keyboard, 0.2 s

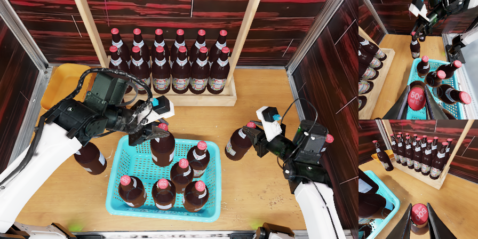R 241 647 333, -53 41 74, 81 -1 59, 29. L -22 564 280, 80 59 10, 12 1 -99, 29. Camera 867, 3 88 48, 100 -3 0

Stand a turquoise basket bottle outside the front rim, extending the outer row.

R> x29 L> f1 w1 x29
